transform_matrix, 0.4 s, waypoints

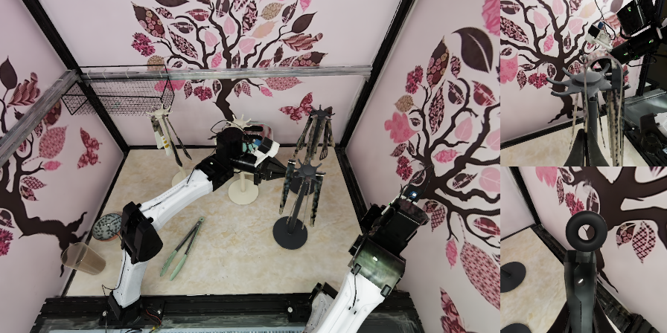R 174 -465 329, 64 -59 -48, -68 -74 0, 18. L 290 -202 366, -33 -94 -4, -94 33 -8, 3. Camera -108 -95 883, 64 0 -77, -2 -100 -2
right matrix: 0.356 -0.677 0.644 0.174 -0.328 -0.736 -0.592 -0.465 0.875 0.000 -0.484 0.329; gripper: 0.018
left matrix: -0.093 -0.940 -0.328 0.290 -0.007 0.330 -0.944 -0.202 0.996 -0.085 -0.037 0.366; gripper: 0.003

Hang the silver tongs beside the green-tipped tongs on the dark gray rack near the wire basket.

right matrix: 0.355 -0.677 0.645 0.174 -0.327 -0.736 -0.593 -0.465 0.876 0.000 -0.482 0.329; gripper: 0.000
left matrix: -0.079 -0.948 -0.307 0.292 -0.021 0.310 -0.951 -0.218 0.997 -0.069 -0.045 0.346; gripper: 0.000
